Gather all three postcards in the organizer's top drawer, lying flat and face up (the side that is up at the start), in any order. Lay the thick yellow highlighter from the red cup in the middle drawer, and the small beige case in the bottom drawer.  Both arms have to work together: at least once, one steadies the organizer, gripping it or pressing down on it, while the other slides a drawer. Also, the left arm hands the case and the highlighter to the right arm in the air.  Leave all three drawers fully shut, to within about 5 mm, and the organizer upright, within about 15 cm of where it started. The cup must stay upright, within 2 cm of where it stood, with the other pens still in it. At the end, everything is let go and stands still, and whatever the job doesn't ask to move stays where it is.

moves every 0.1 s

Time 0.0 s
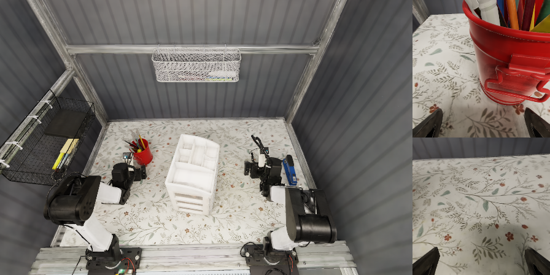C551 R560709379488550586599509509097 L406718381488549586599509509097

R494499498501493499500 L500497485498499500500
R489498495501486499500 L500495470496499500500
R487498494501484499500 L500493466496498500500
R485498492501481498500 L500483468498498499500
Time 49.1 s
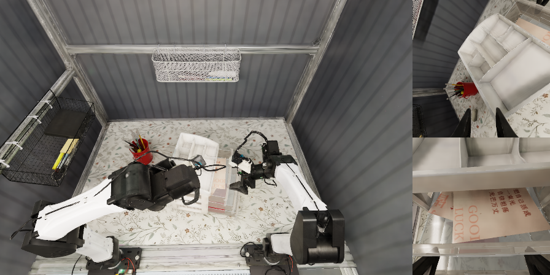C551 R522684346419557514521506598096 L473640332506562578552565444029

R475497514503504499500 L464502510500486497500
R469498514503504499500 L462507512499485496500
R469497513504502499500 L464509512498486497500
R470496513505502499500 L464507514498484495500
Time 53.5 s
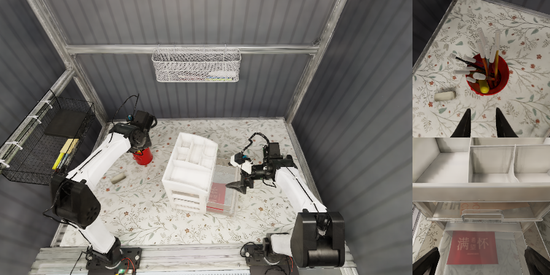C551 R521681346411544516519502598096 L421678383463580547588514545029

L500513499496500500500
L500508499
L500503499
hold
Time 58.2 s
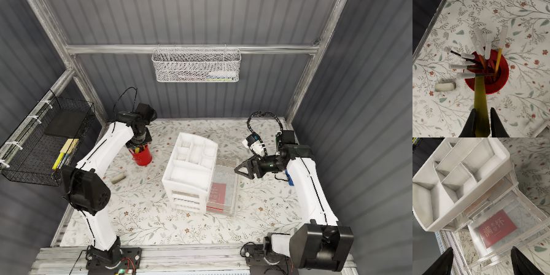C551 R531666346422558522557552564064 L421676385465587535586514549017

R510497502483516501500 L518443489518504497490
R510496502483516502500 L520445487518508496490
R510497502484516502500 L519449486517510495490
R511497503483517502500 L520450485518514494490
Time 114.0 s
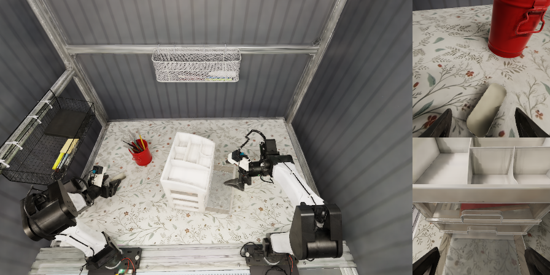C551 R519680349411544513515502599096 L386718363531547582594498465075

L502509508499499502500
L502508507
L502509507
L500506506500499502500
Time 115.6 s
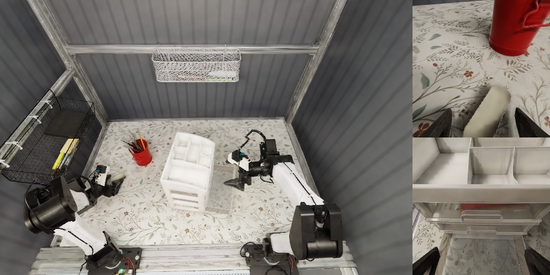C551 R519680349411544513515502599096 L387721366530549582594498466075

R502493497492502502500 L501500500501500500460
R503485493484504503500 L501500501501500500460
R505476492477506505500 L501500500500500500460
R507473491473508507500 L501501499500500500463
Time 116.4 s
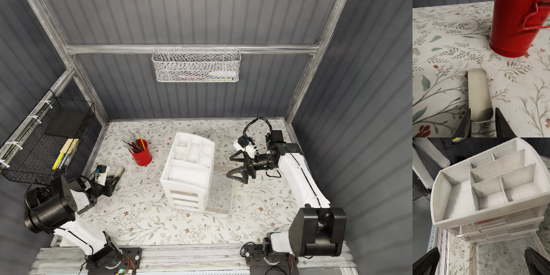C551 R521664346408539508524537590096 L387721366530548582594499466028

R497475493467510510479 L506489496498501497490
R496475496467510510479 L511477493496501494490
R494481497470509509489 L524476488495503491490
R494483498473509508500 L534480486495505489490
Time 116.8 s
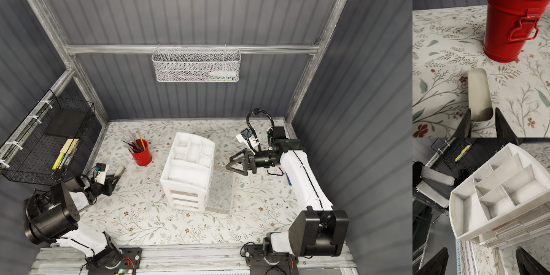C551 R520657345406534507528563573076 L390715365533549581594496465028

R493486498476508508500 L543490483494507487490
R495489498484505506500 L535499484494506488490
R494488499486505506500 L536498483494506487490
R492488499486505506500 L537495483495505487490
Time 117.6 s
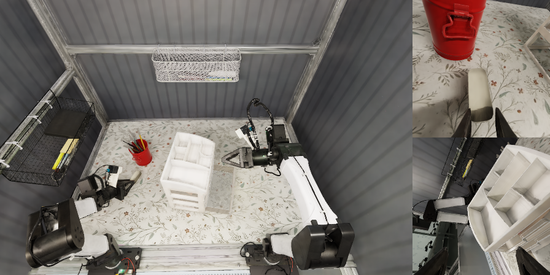C551 R515649344404526508527584547076 L412713356549550571587474458028

R493498502490504504500 L540478480492503481490
R493497501491504504500 L536470482491501480490
R494496502492505504500 L530467483490498479490
R495496503493505503500 L527463484489496479490
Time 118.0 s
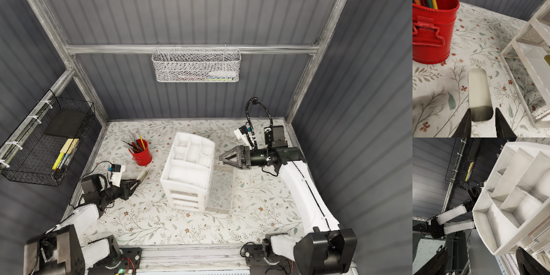C551 R513648343403523509525589538076 L422704352557546569582459460028

R497498504495504502500 L519472489491497484490
R496498505495504502500 L515470491491497485490
R496500505495504502500 L513465494491496485490
R495500504494504502500 L515454495494495484490
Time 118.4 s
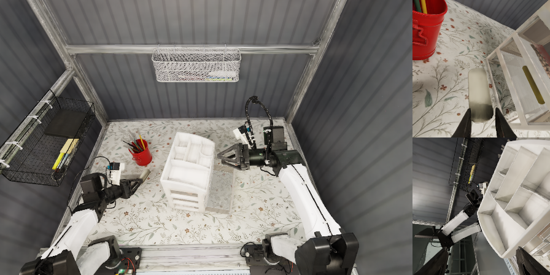C551 R511646343403521509523592530076 L427695349560543567576445466028

R497500504497504502500 L511461497496496487490
R497499505497504502500 L509463496495495487490
R496499505496505502500 L509462496493494487490
R495498505495505502500 L512453495495494486490
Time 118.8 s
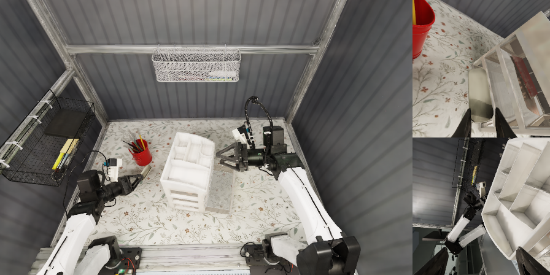C551 R510645343402519509520595524076 L431684348563538568570434472028

R497499505497505501500 L508459497497494489490
R497499507497505501500 L507461497496493488490
R497500507497506501500 L508461497494492487490
R495500506496506502500 L510452497495492486490
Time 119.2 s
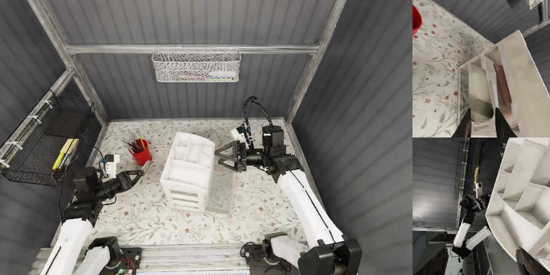C551 R509643342402517510519596518076 L434675347564535569564426478028

R497500506497506501500 L506458498498493489490
R497498507497506502500 L506458499498492488490
R497497509496507502500 L507460498496491487490
R496497508495507502500 L510452497497491486490
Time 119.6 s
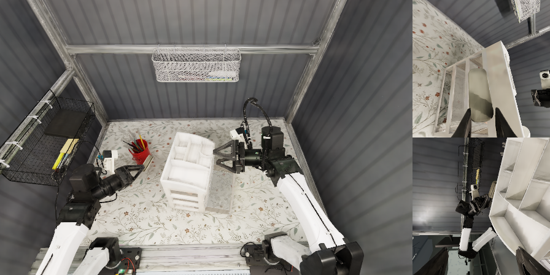C551 R507642342402516512517598510076 L439662345564530571555418485028

R497498508497507502500 L505458499499491489490
R495496508494508503500 L506458500499490487490
R493494508490510505500 L510459501497489485490
R492492508489510506500 L512456500498489484490
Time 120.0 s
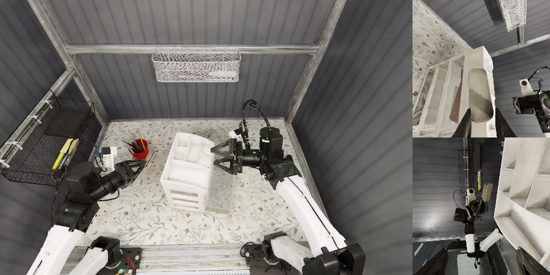C551 R504641342402514514514599499076 L445651344564524573545411490028

R490489507488511507500 L515453500499488482490
R489487507488511507500 L516455502498487480490
R489488507490510506500 L515460504499487481490
R495493507496507504500 L517462506499487480490
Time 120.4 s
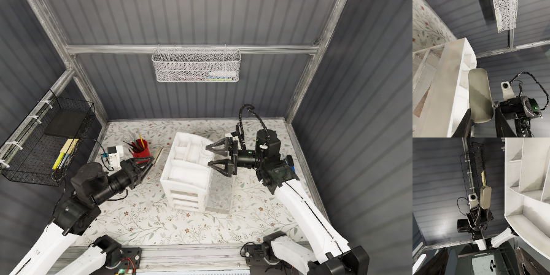C551 R500638340402511516509598485076 L454644341564520574532405498028

R499497508501505502500 L521463506499487478490
R502500507505504501500 L521464505500488478490
R502500507505504501500 L523466505500489477490
R502501507505504501500 L524467506500488476490
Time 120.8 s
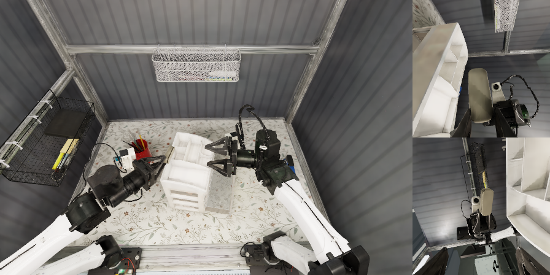C551 R500637341402511516508598484076 L466642340564517575518402506028

R502501507505504500500 L525468504500490476490
R502501507505504500500 L522472504500492479490
R502500506504503500500 L516474504501493482490
R501499505504502500500 L511473502502495485490
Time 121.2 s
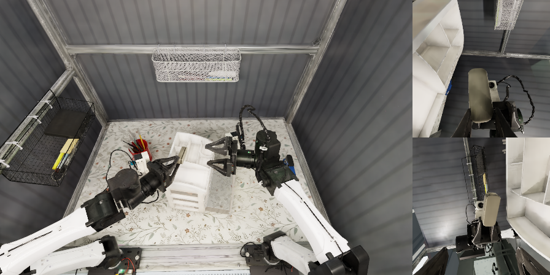C551 R500637341402510518508599485076 L477642340563514577507401512028

R501499503503502500500 L509475501502497487490
L508478501502497489490
L507478501503498490490
L506477501503498491490
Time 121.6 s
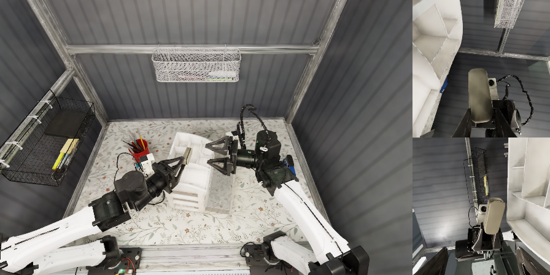C551 R500637342403510520507599488076 L480643339563512577503401514028

L505477501503499492490
L505478500503499492490
L505479500503499492490
L504479500503499492490
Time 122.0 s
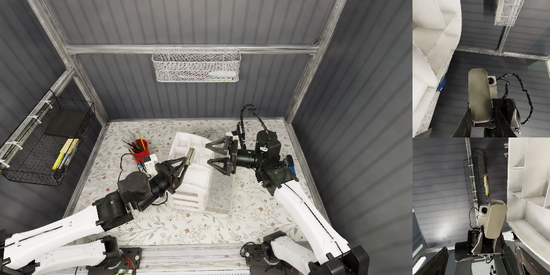C551 R500637342403510520507599488076 L483642339564512576501401514028

L501479502503498493490
L498479502503498493490
L497478502503498494490
L497478502503498494490
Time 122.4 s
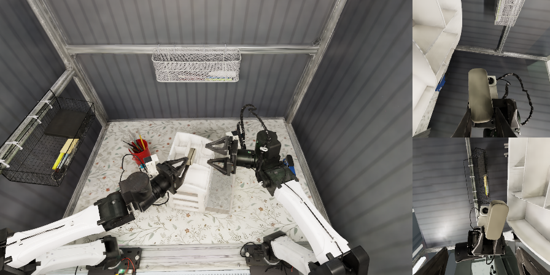C551 R500637342403510520507599488076 L484642339564511576500401514028

L498479502503499494490
L498483501503499495490
L498490501502499497490
L498495501
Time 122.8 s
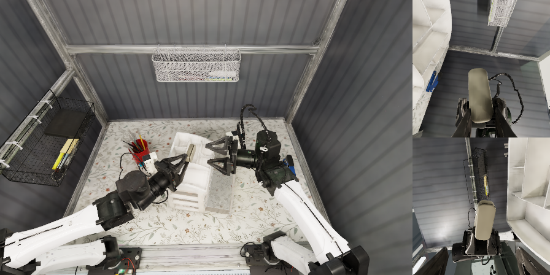C551 R500637342403510520507599488076 L484638339563507577496401512028

L499497500
L499498500
hold
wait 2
R488501508496504501500
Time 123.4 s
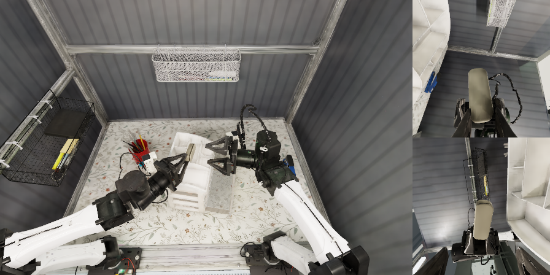C551 R500637342403510520507599487076 L483637339563506577495401512028

R478500515493508502500
R472500519491510503500
R479499519493510503500
R483495516497507503500
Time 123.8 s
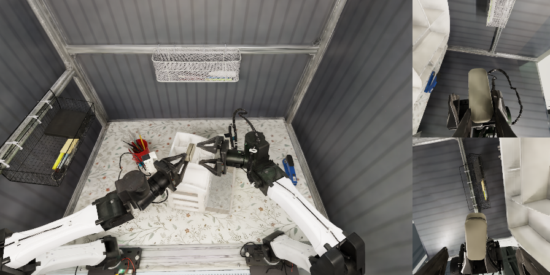C551 R493640345404512525507597478076 L483637339563506577495401512028

R484492510500504502500
R482492506
R484491504502500502500
R487489504503500503500
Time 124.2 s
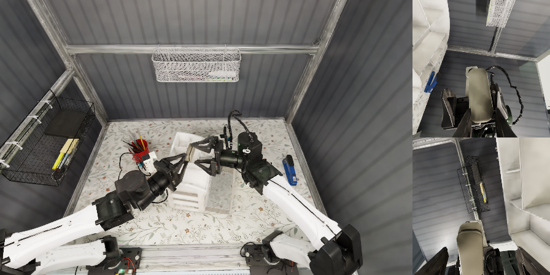C551 R488642346404514526507597476076 L483637339563506577495401512028

R488489504503499503500
R487488503503499503500
R487488502503499503500
R487488502503499503500
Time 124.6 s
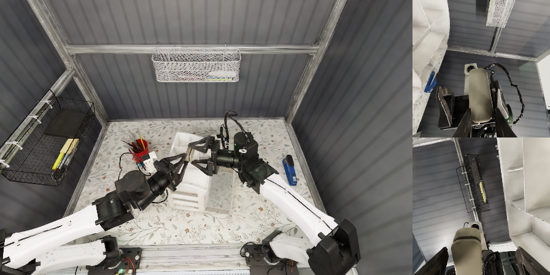C551 R486643346404514525508597476076 L483637339563506577495401512028

R491488502503499503500
R493488503503500502500
R495487503503500502500
R495487502503500502500
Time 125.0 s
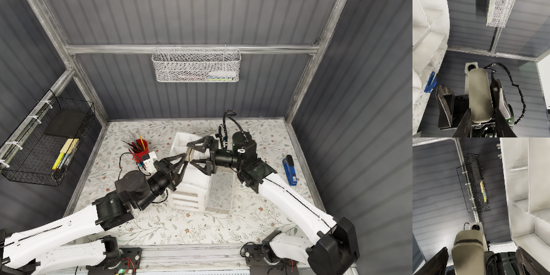C551 R485642346404513524507597477076 L483637339563506577495401512028

R496489502502500502500
R496491502
R496493502
R498494501
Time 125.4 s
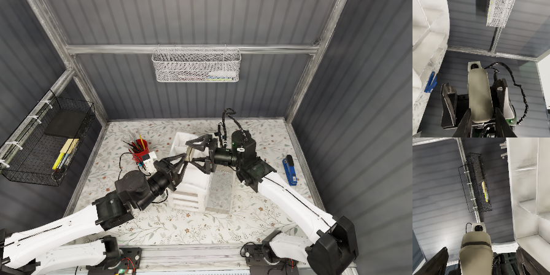C551 R484640347404512524507597478076 L483637339563506577495401512028

R499496500
R500497500
hold
hold
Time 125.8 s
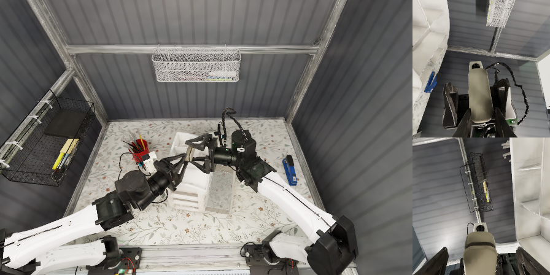C551 R483640347404511525506597478076 L483637339563506577495401512028

hold
hold
hold
R500500500500500500460
R500500500500500500460
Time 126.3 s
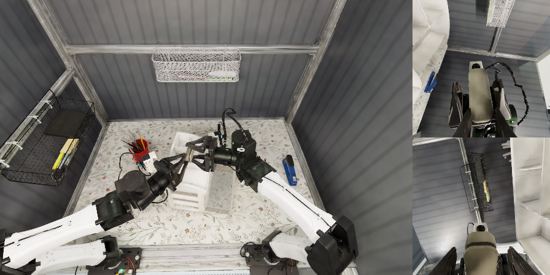C551 R483639347404511525506597478047 L483637339563506577495401512028

R500500500500500500460
R500500500500500500463
R500501500500499500473
R500501500500499500473
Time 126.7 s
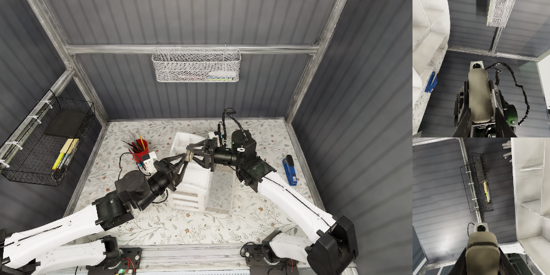C551 R483639347404511525506597478028 L483637339563506577495401512028

R500501500500500500473
hold
L500500500500500500521
L500500500500500500521
R501502497501498499490 L490501491500499501518
R503502494501496499490 L480504483499497501500
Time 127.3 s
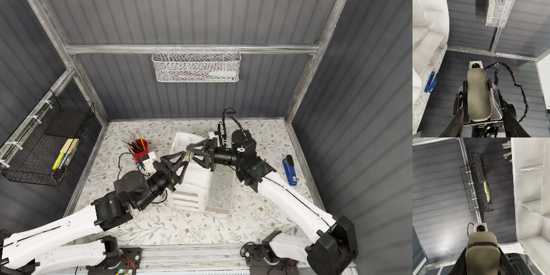C551 R483639347404511524506598479028 L482636338563505577494401511047

R514507491502493495490 L474504474
R526512488503491491490 L474512473498498503500
R536514488504490488490 L486517484497499505500
R538510485505490488490 L497523494497500507500
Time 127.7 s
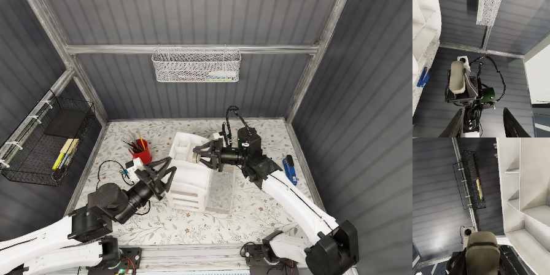C551 R491642347404518520514597481028 L474630329564498577488401508047

R537509482505488489490 L503524501497499507500
R537513480504488488490 L506524501497500507500
R537516481503489488490 L505523501497500507500
R537516481502489488490 L505522501497500506500
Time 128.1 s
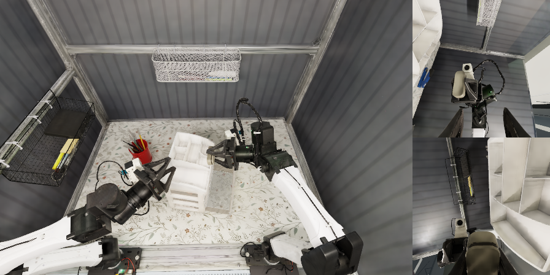C551 R503643345405527516526596489028 L474630329563499577488401508047

R534522484501490487490 L505522501497500506500
R531528485499491485490 L505521501497500506500
R529531484498492485490 L504518501497500505500
R530530484498493484490 L502512500498500503500
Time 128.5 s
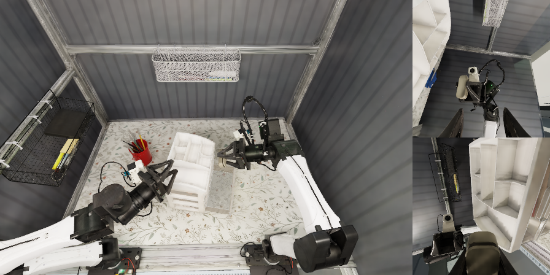C551 R512649346409540512540592493028 L475635329563504577494401511047

R527536488499495482490 L501505500
R524543491499497480490 L500502500
R520544492498499481490
R514548496496502482490 L499498500
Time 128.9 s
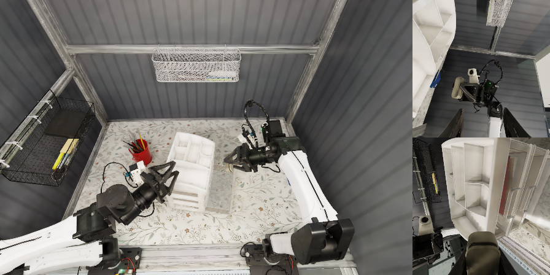C551 R518657346416553512553585497028 L476637329563506577495401512047

R509553498495505482490 L499498500
R507555502495507482490 L499498500
R504538501497506487490 L500498500
R503535502499506488490 L500498500
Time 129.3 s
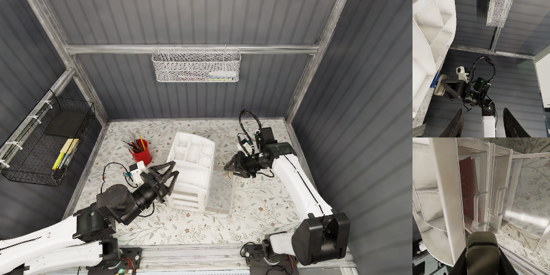C551 R520672347427567513567574491028 L475637330563506577495401512047

R502538502499506487490
R501547500498506485490 L500498500
R502539500498506487490
R503540501499506487490
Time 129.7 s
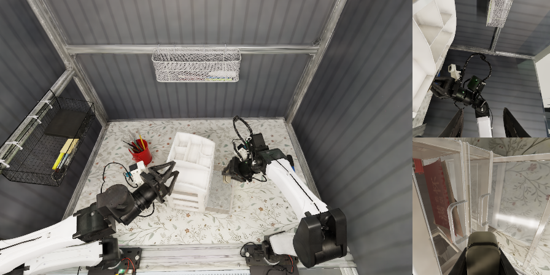C551 R519683348437576516575565489028 L475637330563506577495401512047

R502543502499506486490
R501551501498506484490 L500498500
R502542500497505487490
R502542500498505488490
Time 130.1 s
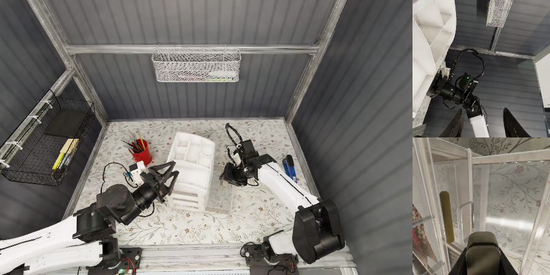C551 R518696349448584519583554487028 L475637330563506577495401512047

R501543500498505488490
R499548497497504488490
R500546495496503489490
R501538495497502492490
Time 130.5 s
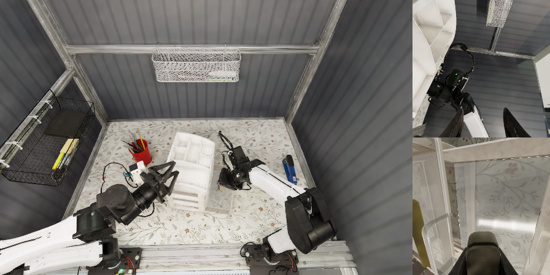C551 R516707349456588518587546485028 L475637330563506577495401512047

R502531495498502494490
R502526494497501495490
R502524492496501495490
R503519492496501496490
